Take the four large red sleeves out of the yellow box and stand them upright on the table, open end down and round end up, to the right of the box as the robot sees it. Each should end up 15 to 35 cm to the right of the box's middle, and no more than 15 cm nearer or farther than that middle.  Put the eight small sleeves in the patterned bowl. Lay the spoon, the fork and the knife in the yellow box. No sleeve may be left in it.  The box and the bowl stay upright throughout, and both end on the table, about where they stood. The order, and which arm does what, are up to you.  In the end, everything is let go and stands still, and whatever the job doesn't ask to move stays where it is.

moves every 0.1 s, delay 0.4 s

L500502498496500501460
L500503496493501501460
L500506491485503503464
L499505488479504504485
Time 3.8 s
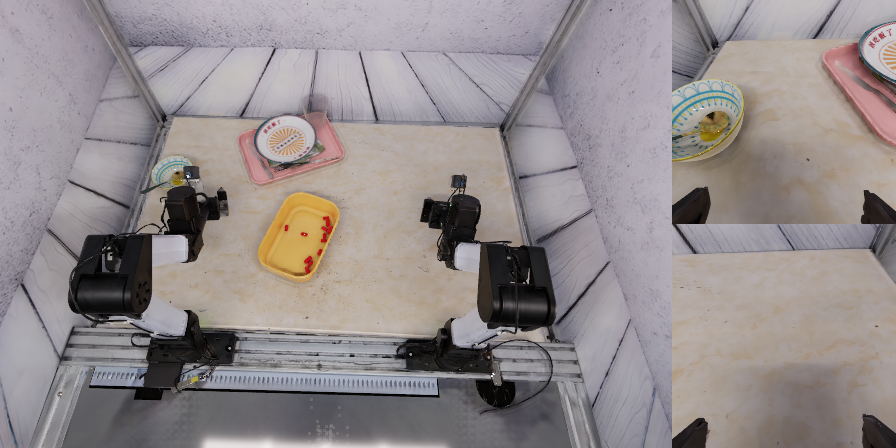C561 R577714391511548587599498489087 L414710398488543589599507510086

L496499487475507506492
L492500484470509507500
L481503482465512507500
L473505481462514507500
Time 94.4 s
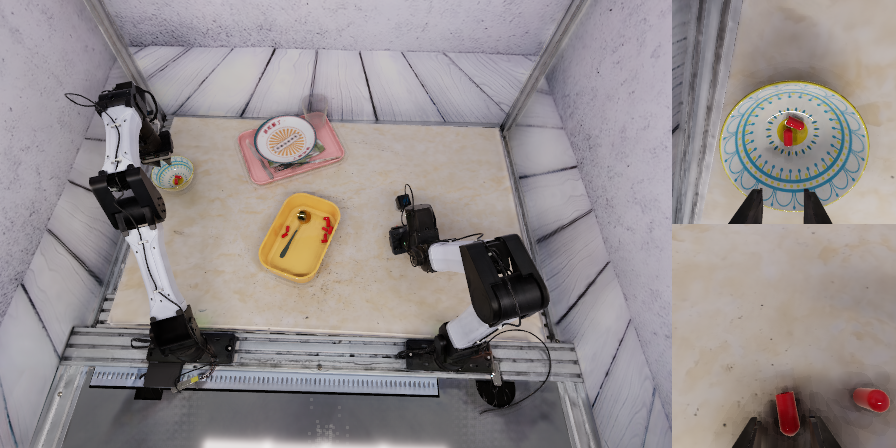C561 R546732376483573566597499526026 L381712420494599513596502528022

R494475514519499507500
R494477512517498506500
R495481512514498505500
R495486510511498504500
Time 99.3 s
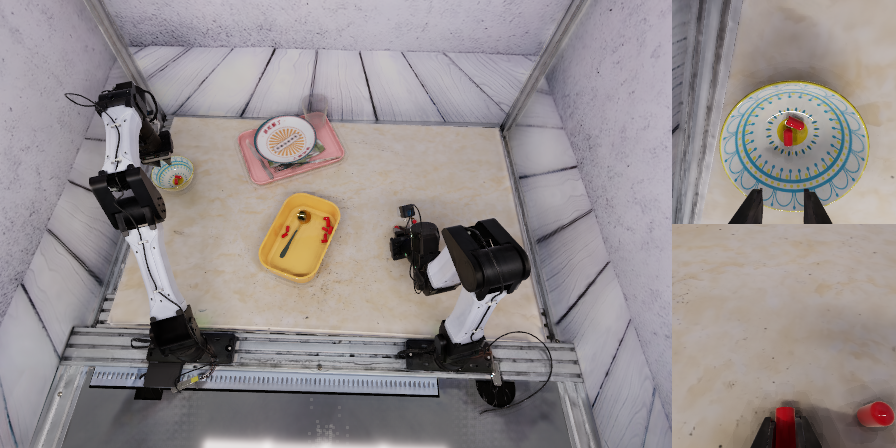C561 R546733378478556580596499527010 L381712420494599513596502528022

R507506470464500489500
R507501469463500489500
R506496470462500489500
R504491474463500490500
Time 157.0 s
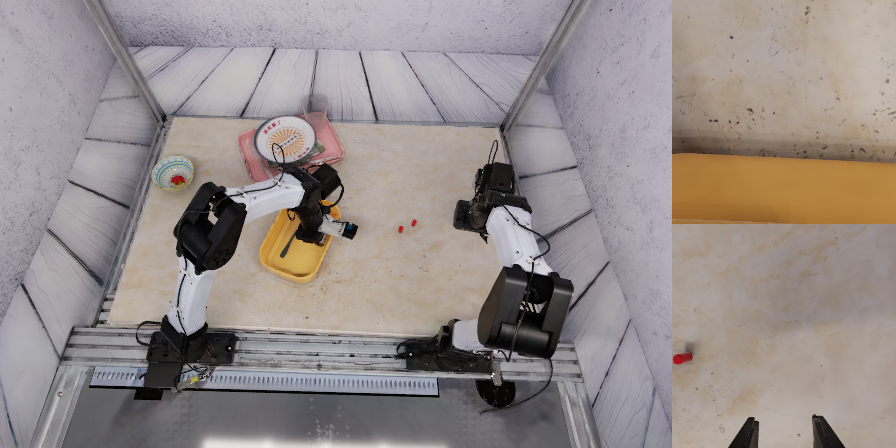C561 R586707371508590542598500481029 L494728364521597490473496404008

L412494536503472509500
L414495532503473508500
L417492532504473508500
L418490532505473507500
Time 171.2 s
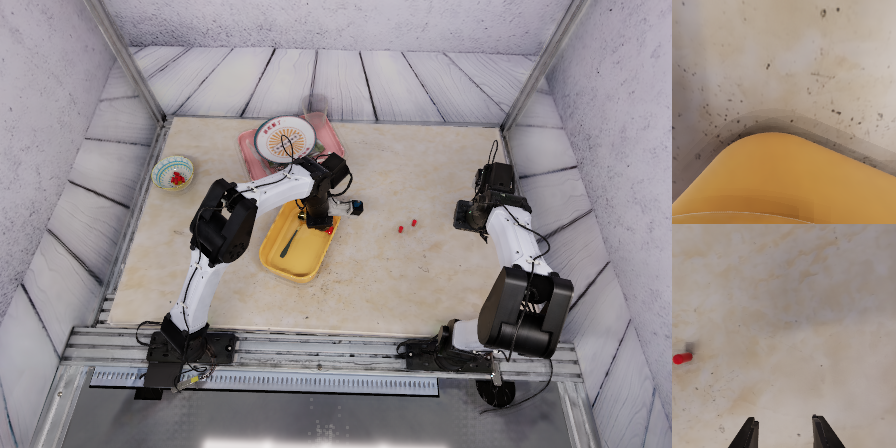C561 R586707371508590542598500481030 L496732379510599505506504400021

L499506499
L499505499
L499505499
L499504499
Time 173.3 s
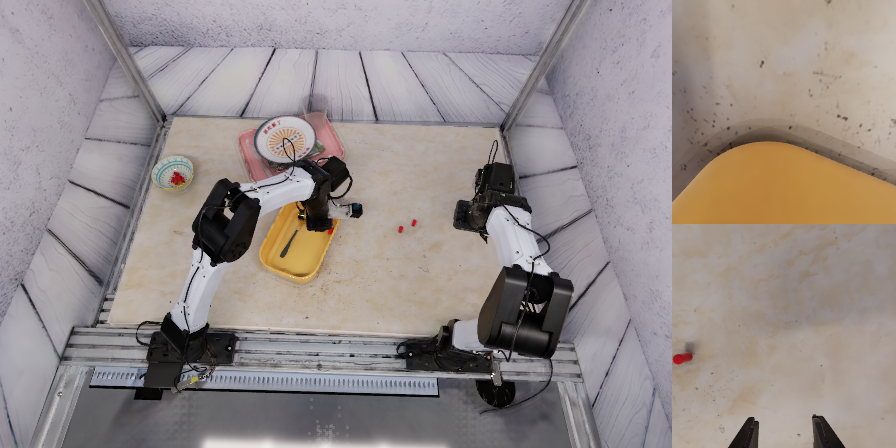C561 R586707371508590542598500481030 L495735379509600504506504400010

hold
L501499502
L501499502
L501499502
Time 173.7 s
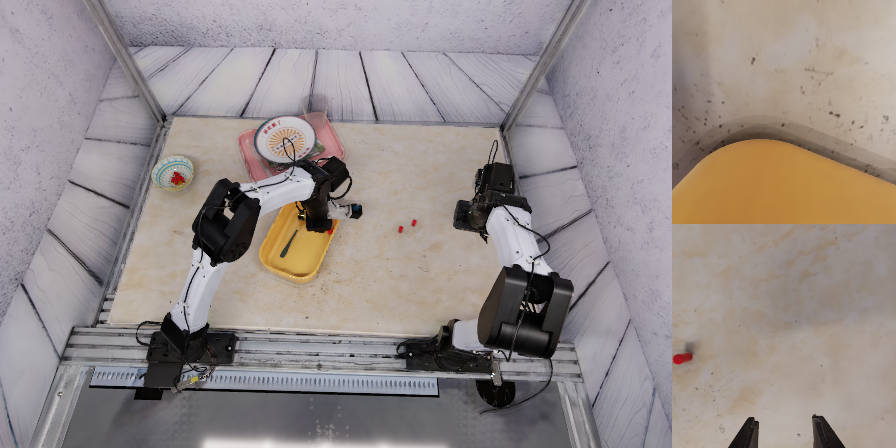C561 R586707371508590542598500481030 L495735378508600502506502400010

L501499502
L501499502
L501499502
L501499502
L501499502
hold
L501499502
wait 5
L498491499500501500500
L496482497499501501500
L491466493497500503500
L487452489496500504500
L483440495498494502500
L479432501501489501500
L456443515503473499500
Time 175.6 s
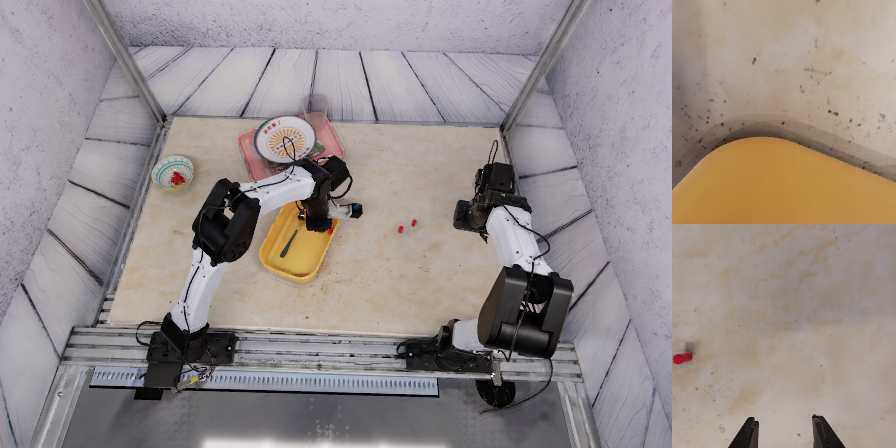C561 R586707371508590542598500481030 L495733378508600502506501400009

L434458527505459499500
L413476529503451501500
L406488528502448502500
L411492526502449502500
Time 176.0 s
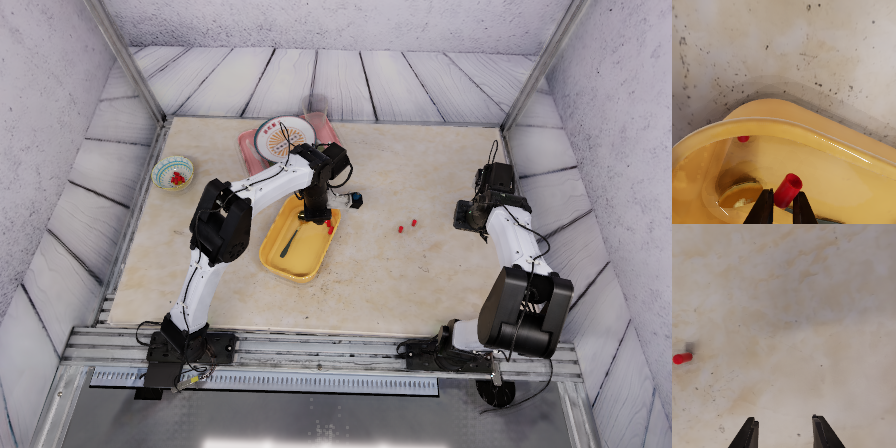C561 R586707371508590542598500481030 L493721379507600501511500401009

L415491525503450501500
L417488526505450500500
L415487525506449500500
L415487524506449500500
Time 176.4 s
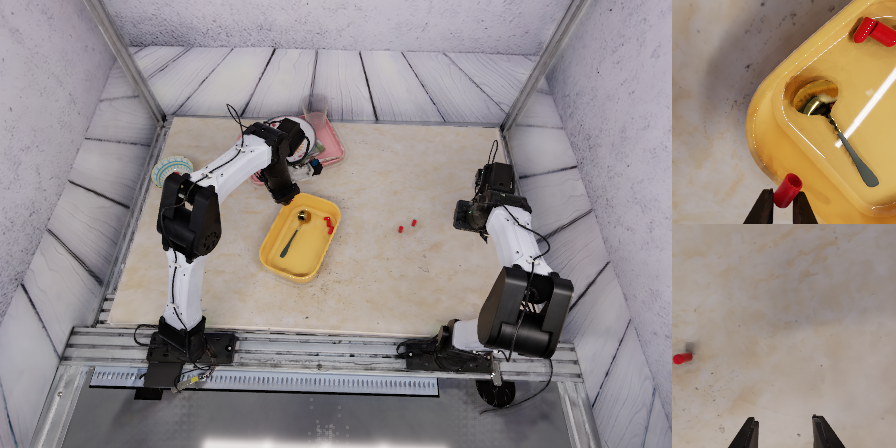C561 R586707371508590542598500481030 L467715390504600504556501417009

L415487524506449500500
L417487526506450499500
L417491527505450499500
L423500521502454498500
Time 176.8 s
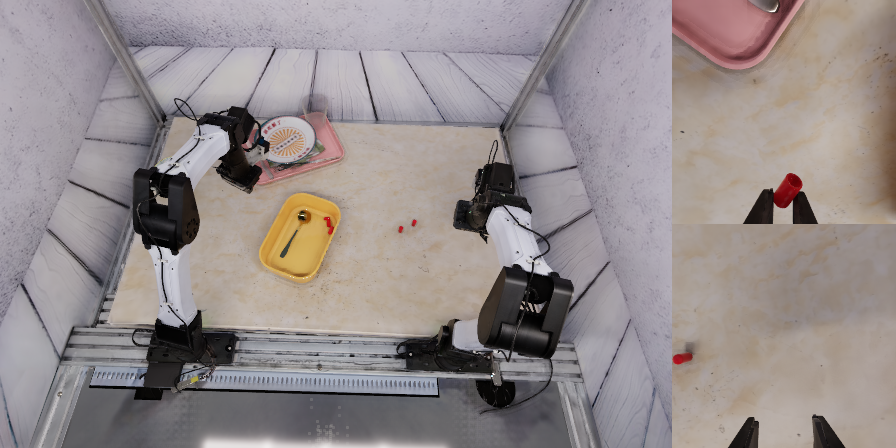C561 R586707371508590542598500481030 L440715401501600506590502457009

L429503515499457498500
L439502512500462498500
L445499513501466498500
L451503514503471499500
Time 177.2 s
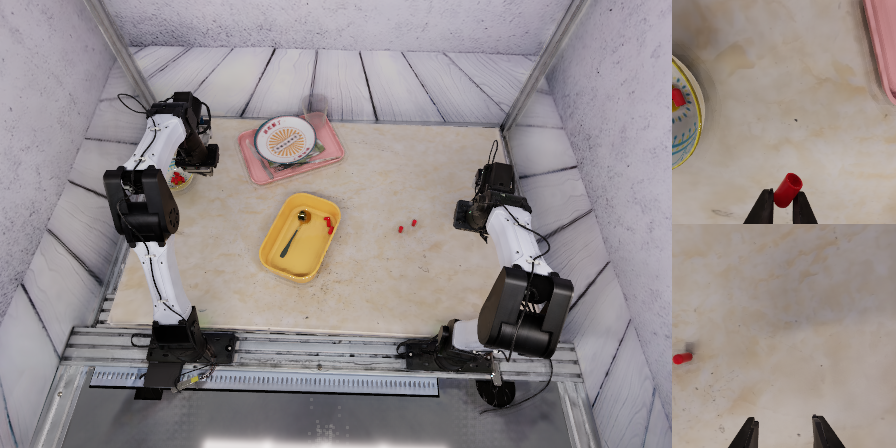C561 R586707371508590542598500481030 L411711413498599514600501507009

L453508518505475499500
L468522512504484500500
L481533508503492501500
L494535499499497501500
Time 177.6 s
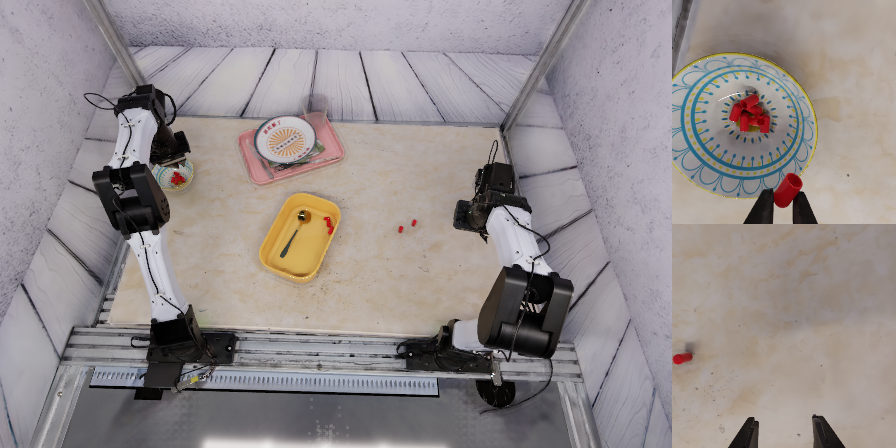C561 R586707371508590542598500481030 L392712420495599515591498541009

L498531494497499500500
L497516497
L497509498
L498505499
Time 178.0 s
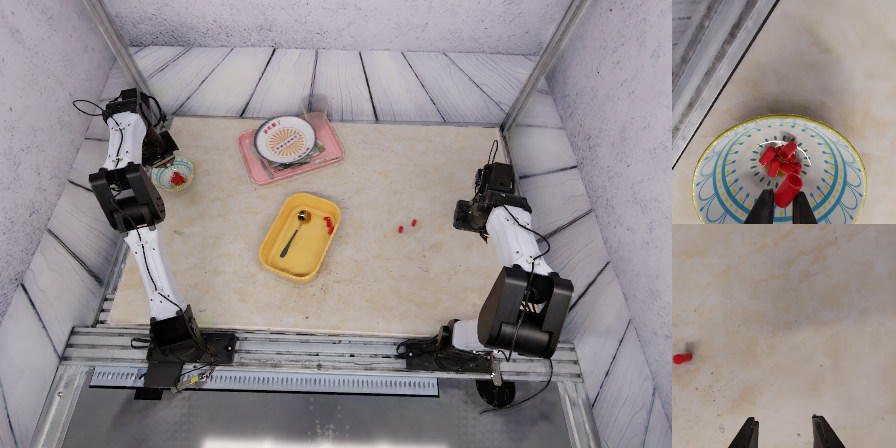C561 R586707371508590542598500481030 L380718424493598518581495558009

L499505498
L499505497
L499505497
L499504497
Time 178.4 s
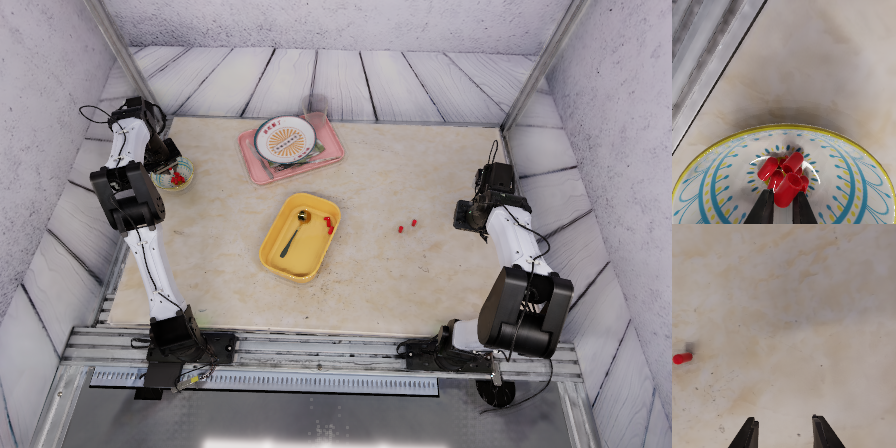C561 R586707371508590542598500481030 L380724423494599516581496558009

L498502498
L498500499
L498499500
L499498500
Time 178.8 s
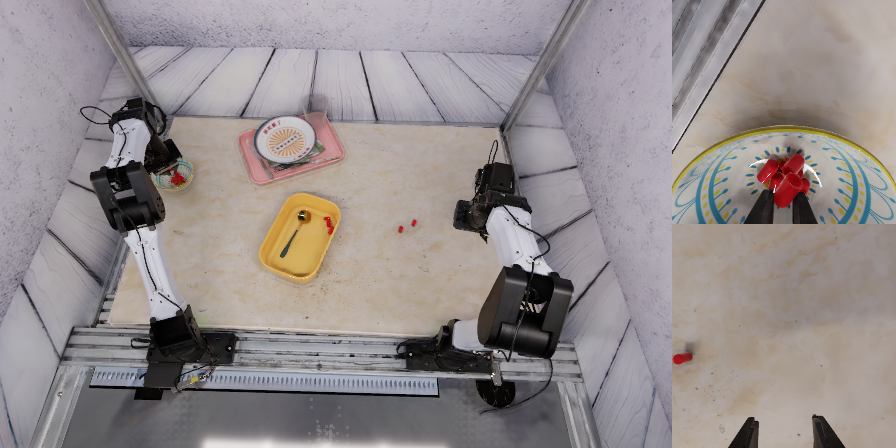C561 R586707371508590542598500481030 L380725423494599516581496558009

L499498500
L499498500
L500498500
hold
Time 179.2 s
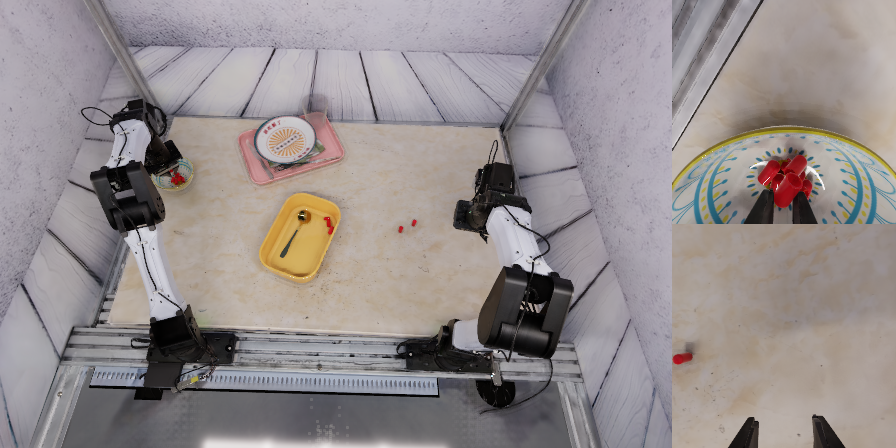C561 R586707371508590542598500481030 L380726423494599515581496558009

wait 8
R493501500499501499488 L500499500500500500514
R485501499498501499488 L500498500501500500514
R473502498495503497493 L501491497499500500510
R464503496493505496500 L502483495498500499500
R451502497491505495500 L502468492497500499500
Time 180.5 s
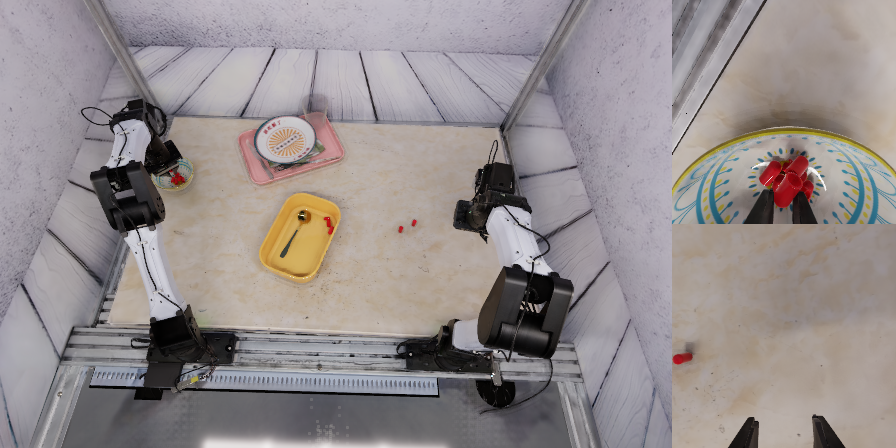C561 R586707371508590542598500481027 L380726423493599515581497559011

R444500498490505494500 L502457491497500499500
R436499499489503494500 L501461497499500500500
R433499498489503493500 L500471501501500500500
R433500496488502492500 L501489499
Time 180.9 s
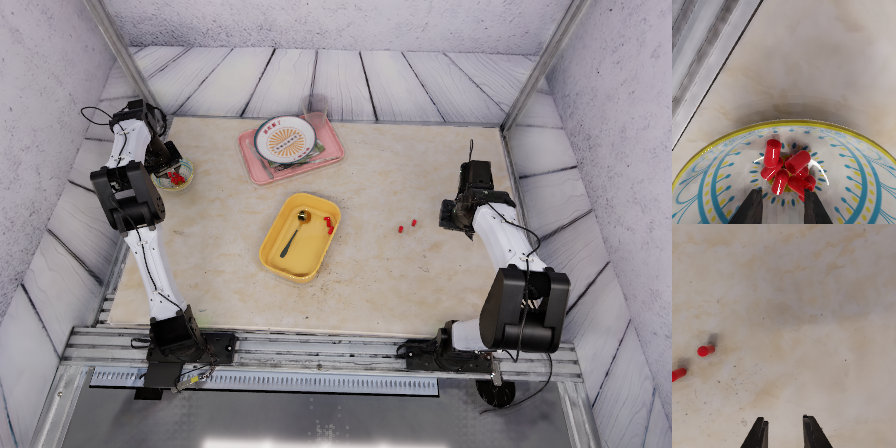C561 R576707371510592538598497483019 L380725422494599513581497559022

R434500494487501491500 L501503497496500499500
R435500494487500491500 L502510496495500499500
R436499494487500490500 L501510497496500499500
R443500493488499490500 L501510497497500499500
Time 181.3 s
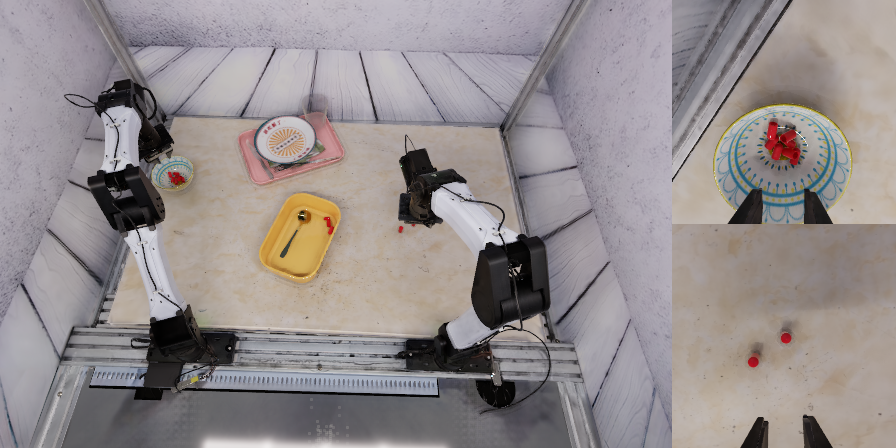C561 R551707374511595530599492489019 L380710424492598519581495559022

R449500492488499490500 L500509498497500499500
R459500491488499490500 L501509498
R464500491488499490500 L501508499
R465507495491498493500 L500502500
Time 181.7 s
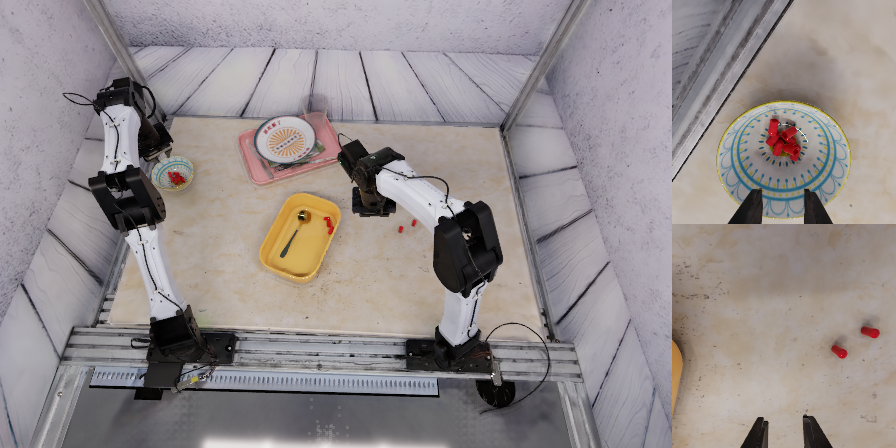C561 R527707377514597522599487495019 L380709423492598518581496559022

R464513498493498496500 L499498501
R478520495493498495500 L499496502
R492524492492498494500 L500497501
R505519488492499493500
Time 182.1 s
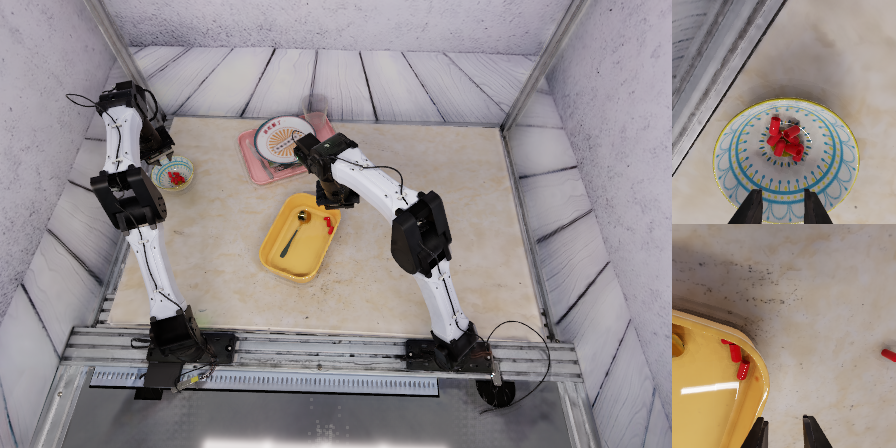C561 R504706381516597518599484501019 L380712422493599515581497559022

R507511490494500495500
R505506492496500496500
R505506492496500496500
R505506493496500496500
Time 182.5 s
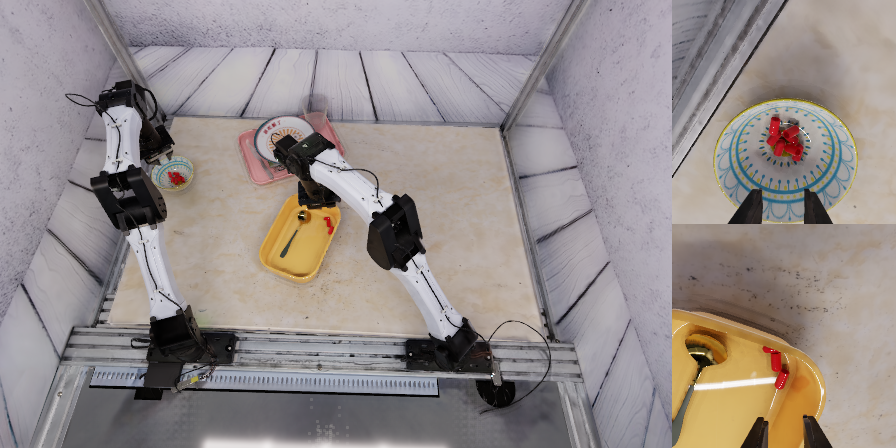C561 R495711383516598515598483504019 L380711423493599515581497559022

R505506493496500496500
R504505494497500497500
R502504496
R501501497
R500501498
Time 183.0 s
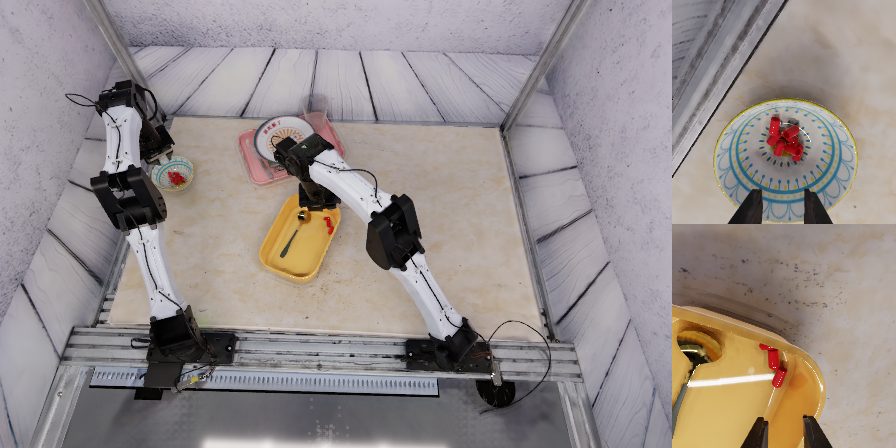C561 R496712382518598513598482504019 L380711423493599515581497559022

hold
L500498501
L500498501
L500498501
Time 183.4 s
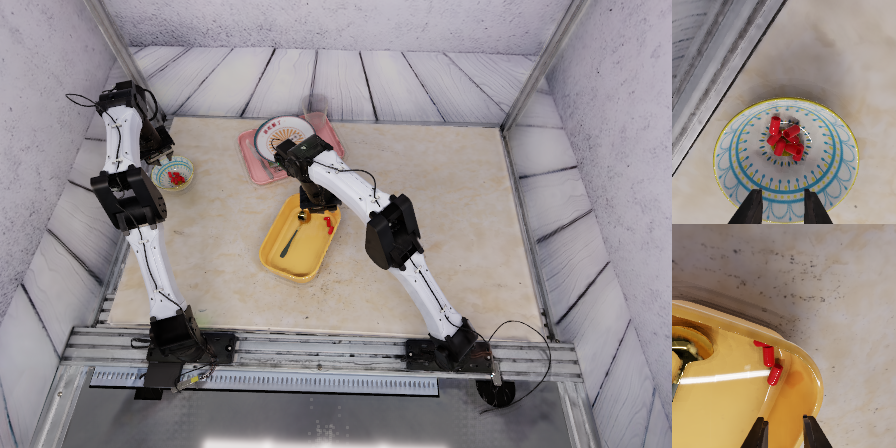C561 R497712381519597511598480505019 L380712422493599515581497559022

L500498501
L500498500
L499498500
L499498500
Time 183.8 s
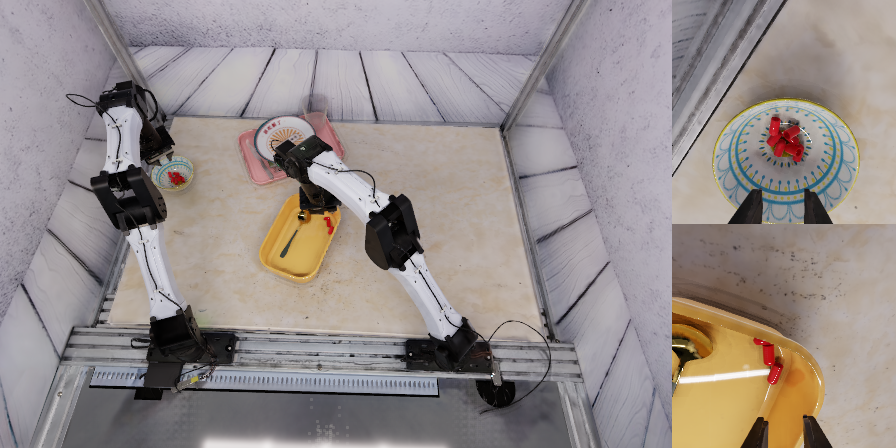C561 R497713380520597511598480505019 L380712422493599515581497559022

L500498500
L501498501
L500498501
L500498500
L500498500
L500498500
L500498500
R498505504501499501500 L500498500
R496511508502497501500 L500498500
R494520512503496502500 L500498500
R491526516504495503500 L500498500
R494529513503496503500 L500498500
R496529511503498502500
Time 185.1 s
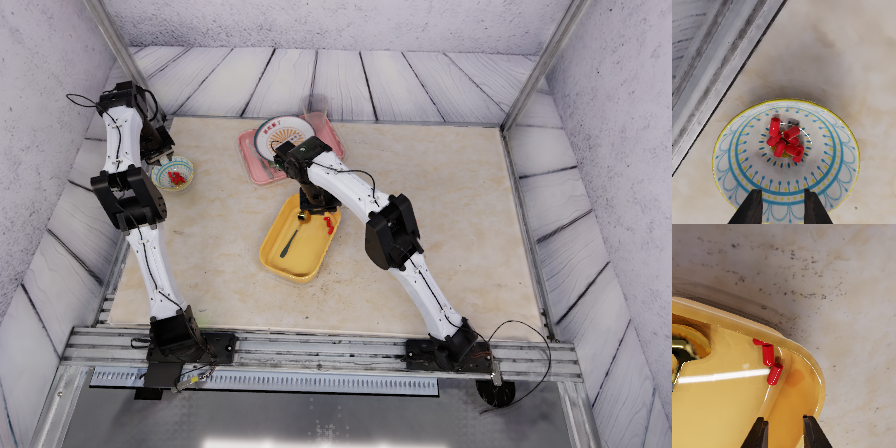C561 R497714380520597510598479505019 L380712423493599515581497559022

R500526506501499500500
R501520504500499500500
R501512504
R501509504
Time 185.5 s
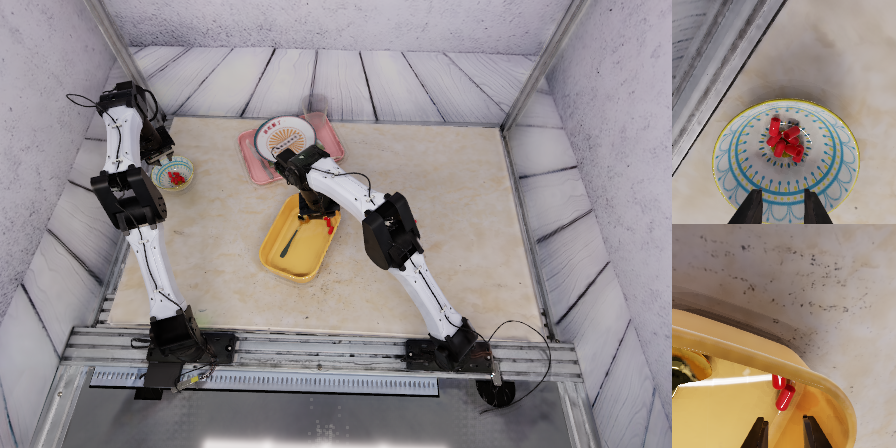C561 R496721382519598512598480507019 L380712423493599515581497559022

R501505504
R501504504
R501504503
R501504503
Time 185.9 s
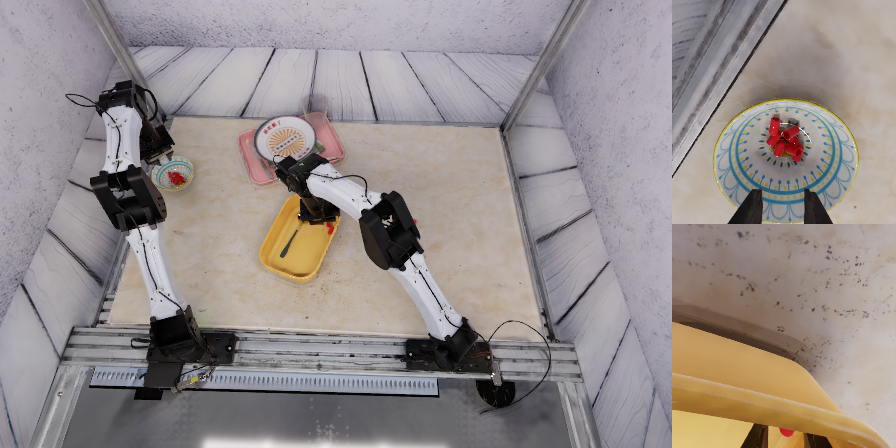C561 R496728381519597511598480508019 L380712423493599515581497559022

R501504502
R502503502
R502503502
R502503501
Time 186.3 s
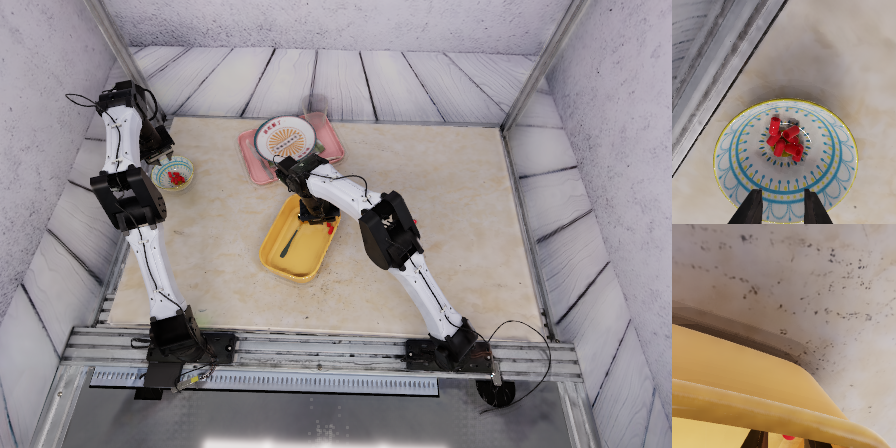C561 R496728382519598512598480508019 L380712423493599515581497559022

R502503501
hold
hold
hold
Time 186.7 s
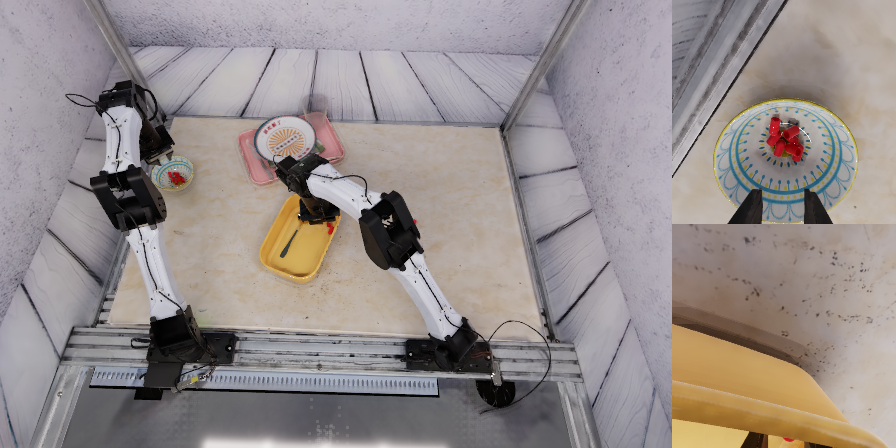C561 R496728382519598512598480509019 L380712423493599515581497559022

hold
R499503501
R498507502
R499511501
R500512500
R500508500
R500503500
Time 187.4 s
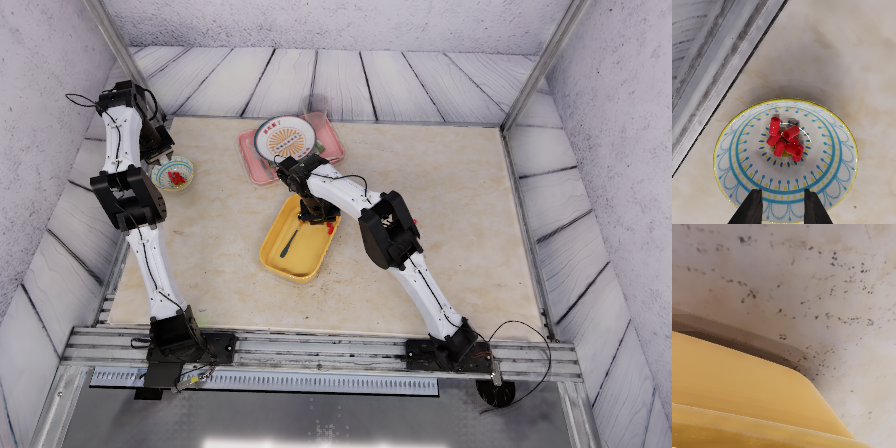C561 R496729382519597511598480509019 L380712423493599515581497559022

hold
hold
R500499500501500500489
R500499500501500500489
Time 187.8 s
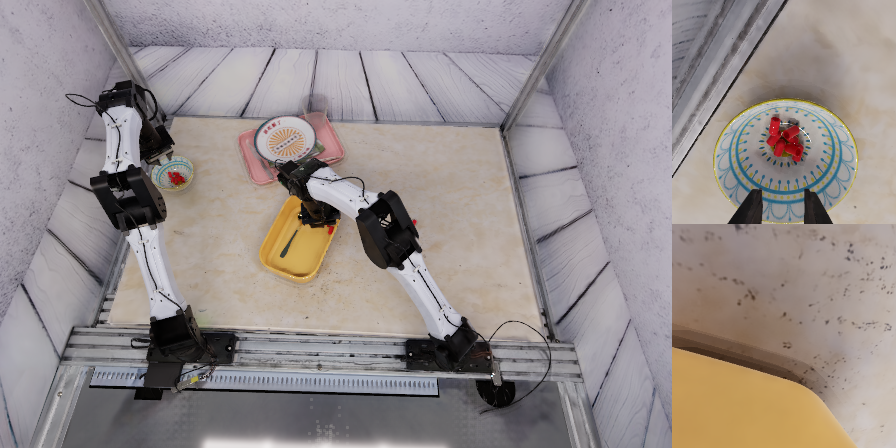C561 R496733382520597511597479509019 L380712423493599515581497559022

R500499500501500500495
hold
hold
R501499499
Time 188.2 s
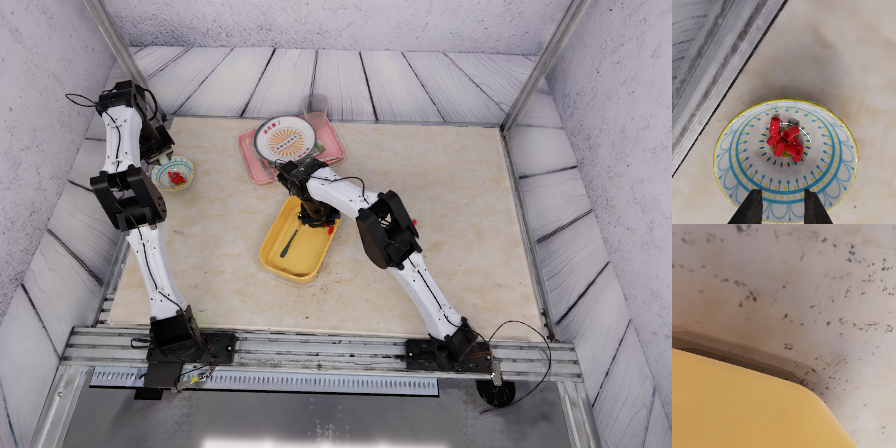C561 R496733382520597511597479509012 L380712423493599515581497559022

hold
hold
hold
hold
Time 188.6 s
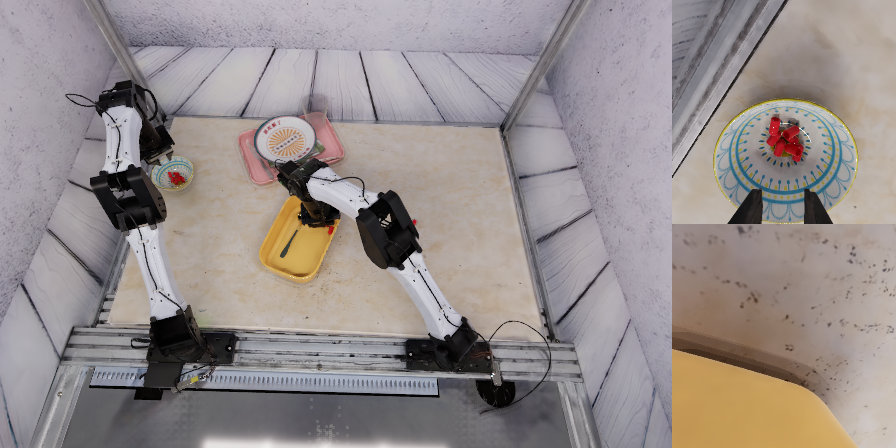C561 R496733382519597511597480509010 L380712423493599515581497559022

R502489497499500499500
R503480495498500498500
R504464491496498497500
R503448490495497497500
R501434497498492504500
R500430501500486509500
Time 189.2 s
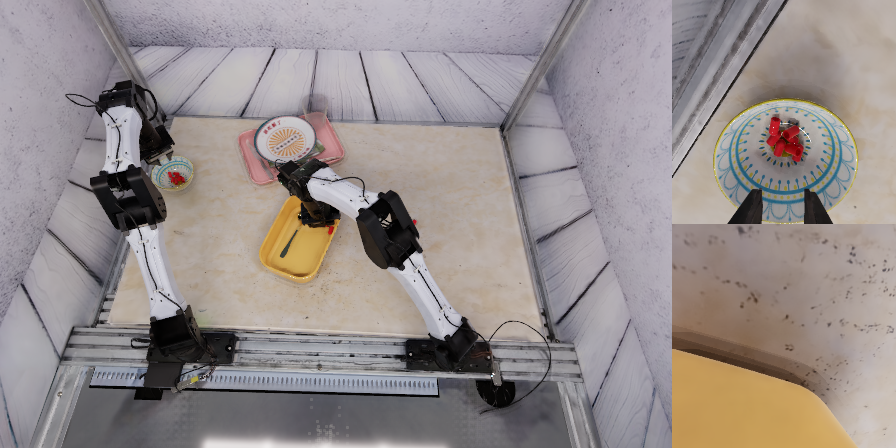C561 R496733382519597511598480509010 L380712423493599515581497559022

R527446499500483511500
R549454501502481514500
R568467498502484513500
R564477502503486514500
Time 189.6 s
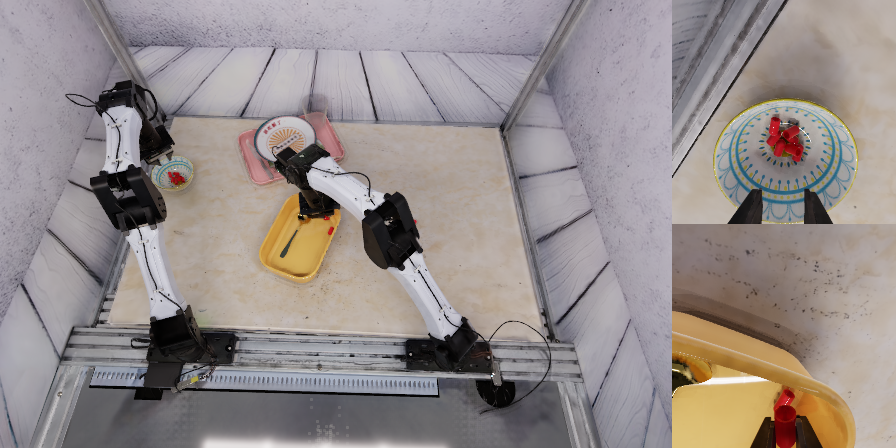C561 R496721383519598512597480511010 L380712423493599515581497559022

R546493505505486514500
R536503506505485513500
R521518507505486513500
R511527511506487513500
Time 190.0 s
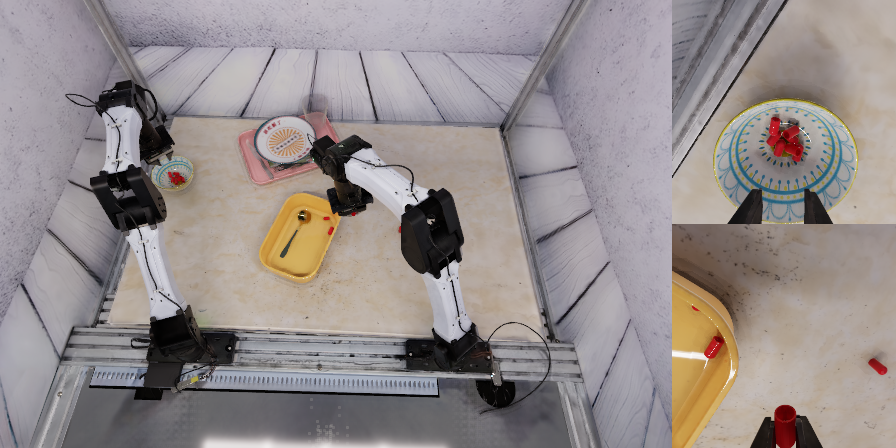C561 R513709377513599509596485525010 L380712423493599515581497559022

R501531511505490511500
R494530511504492510500
R489522512505495509500
R489521510503497507500
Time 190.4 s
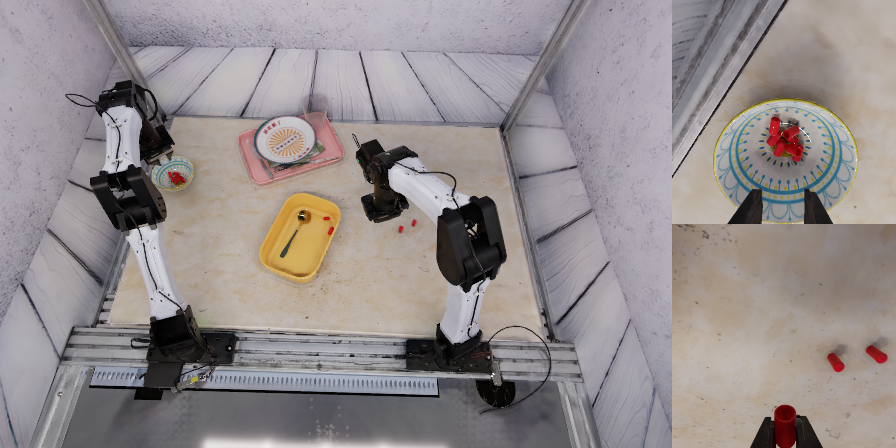C561 R534714374505600508594493533010 L380712423493599515581497559022

R491519508502499505500
R492519507501499504500
R492515506500499504500
R493512506500499504500
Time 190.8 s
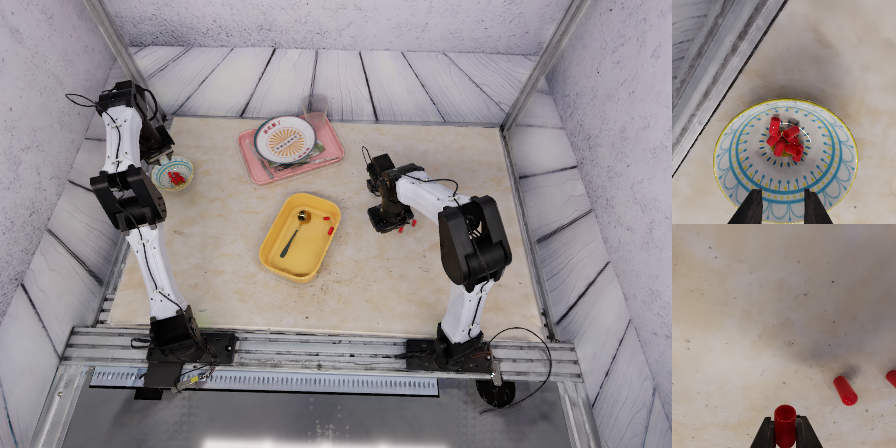C561 R537724374501600509592496538010 L380712423493599515581497559022

R493510505500499504500
R494510502499499504500
R494508502499499504500
R494505503499499504500
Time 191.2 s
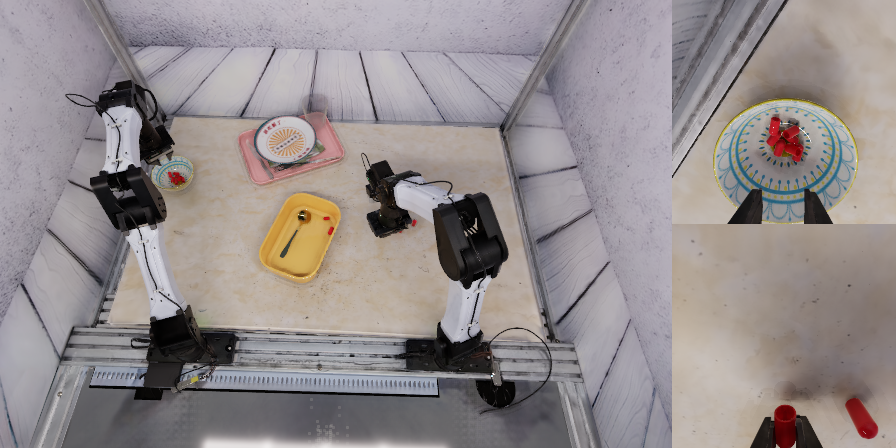C561 R536730374500600510592496539010 L380712423493599515581497559022

R493502504500499504500
R494501504500499504500
R494501504500499504500
R494501503499499504500
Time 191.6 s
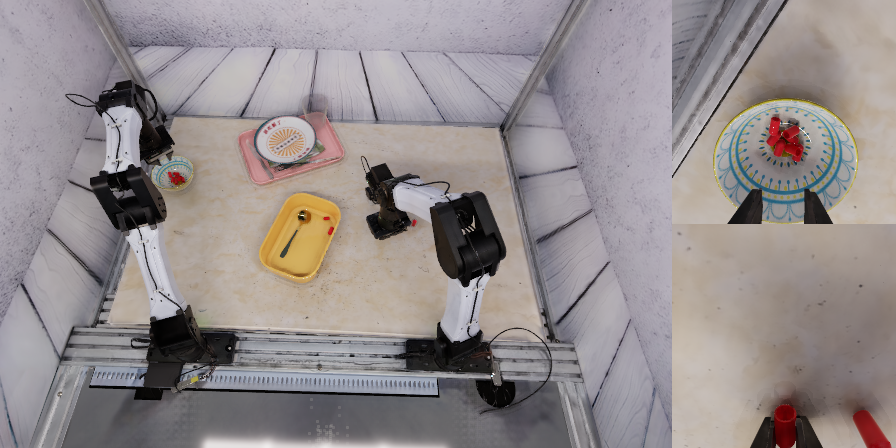C561 R536733374500600509592496539010 L380712423493599515581497559022

R495501503499500503500
R496500503
R496498504
R496498504
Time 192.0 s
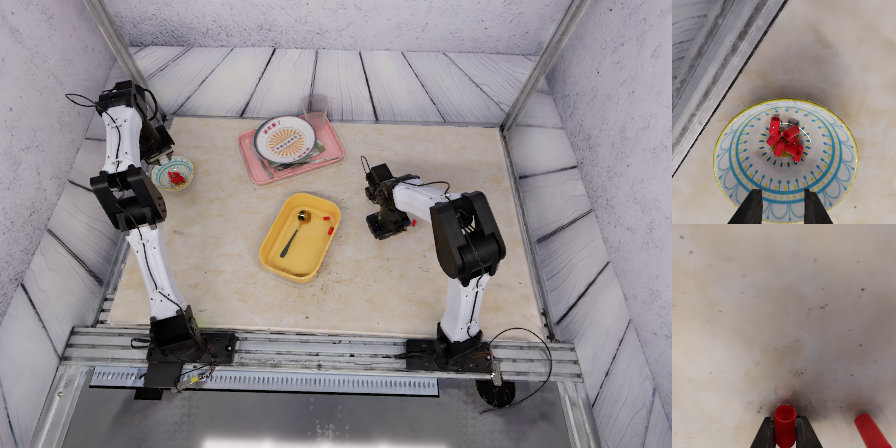C561 R536733374500600510592497539010 L380712423493599515581497559022

R497498503501500501517
R498498502501500501517
R499498501501500500511
hold
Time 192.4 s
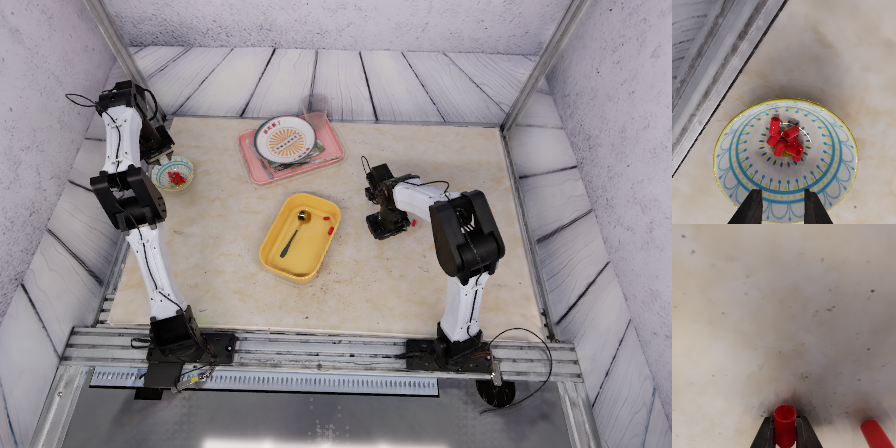C561 R536734374498600508592499539010 L380712423493599515581497559022

hold
hold
R499493505506500502500
R498487508511500505500
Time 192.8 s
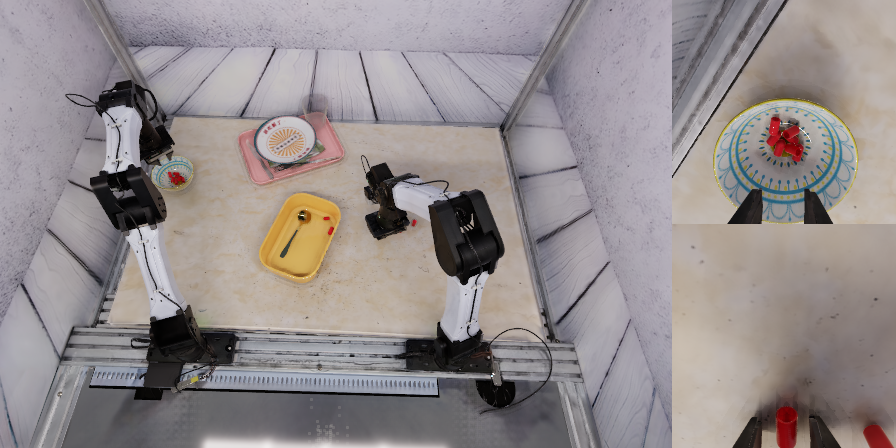C561 R535734374496600508592500539026 L380712423493599515581497559022

R495478514522500509500
R492471518530500513500
R492470520535500515500
R491473522538500517500
R493477518538500517500
R494477516538500517500
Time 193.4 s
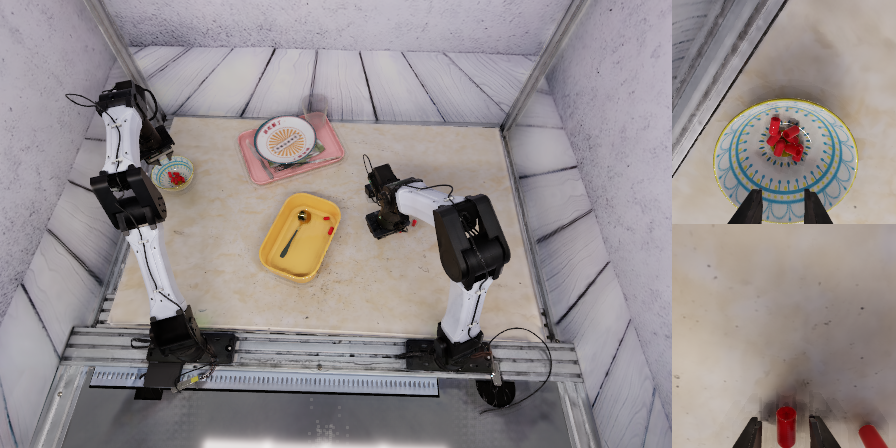C561 R534731376492598519592500539026 L380712423493599515581497559022

R495474516538500517500
R495470516538500517500
R495470515536500516500
R495469514534500515500
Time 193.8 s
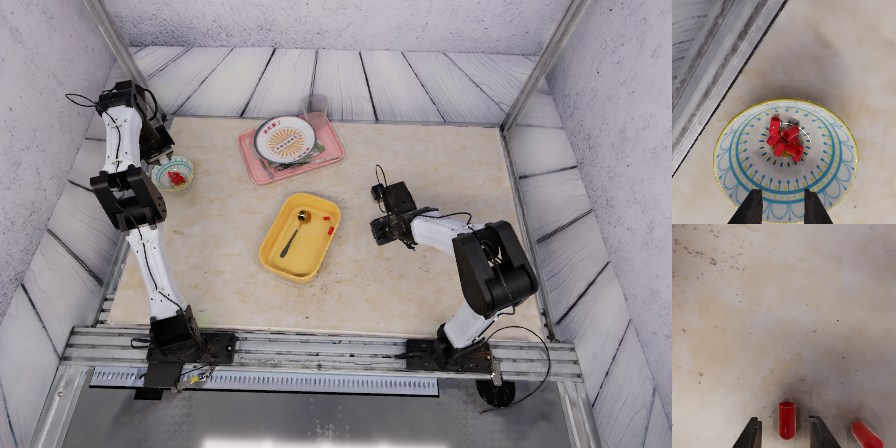C561 R534728376481586547592499539026 L380712423493599515581497559022

R496471512531500513500
R498477508527500511500
R500485504520500509500
R501488503516500507500
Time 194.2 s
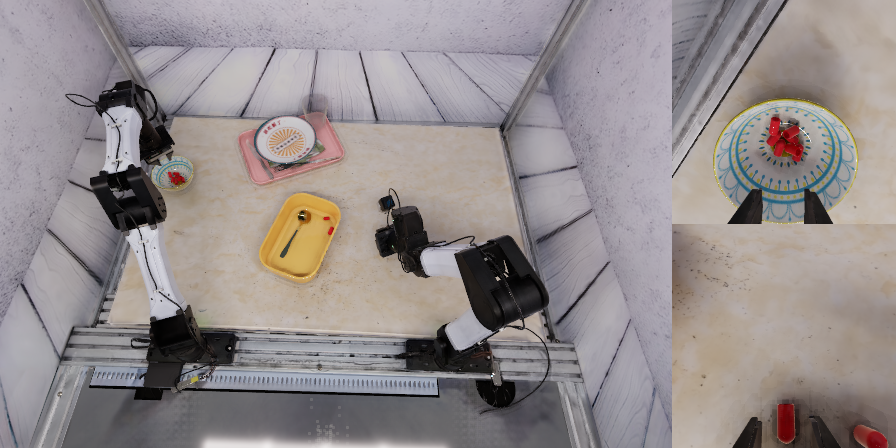C561 R535728375472568568592499539026 L380712423493599515581497559022

R501489503513500506500
R501492501511500504500
R501496500508500503500
R500499500507500503500
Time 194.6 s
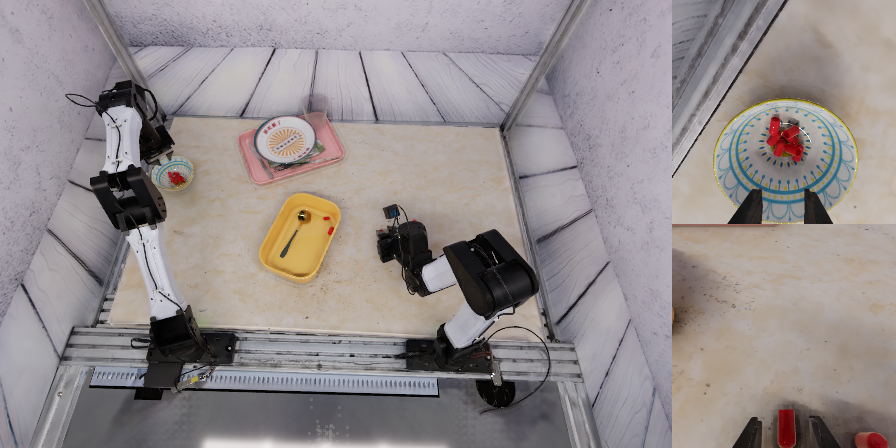C561 R535728375468553578592499539026 L380712423493599515581497559022

R500500501506500502500
R501501500505500502500
R501503499504500501500
R502507497502500501500
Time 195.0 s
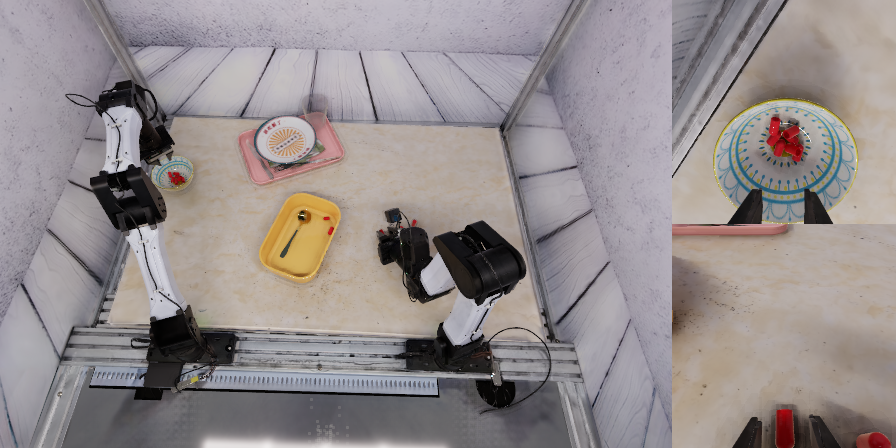C561 R535729375467548581592499538026 L380712423493599515581497559022

R502504497
R502502496
R503502495
R503502495
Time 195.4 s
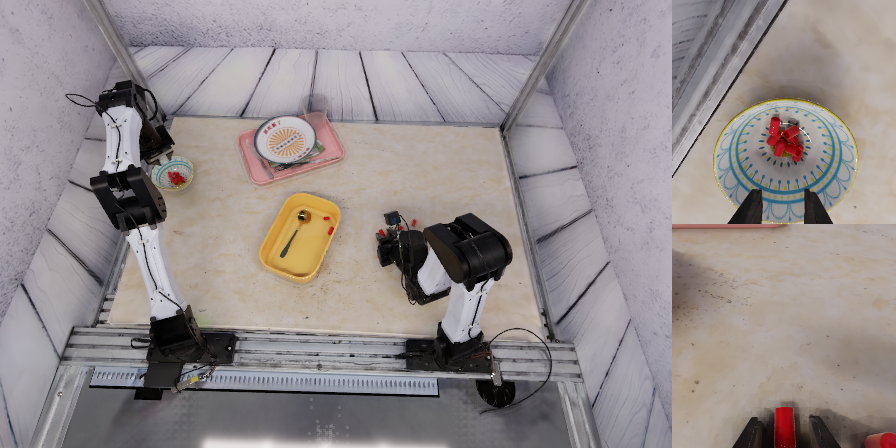C561 R535732375467548581592499538026 L380712423493599515581497559022

R503502495
R503502495
R503502495
R502502496
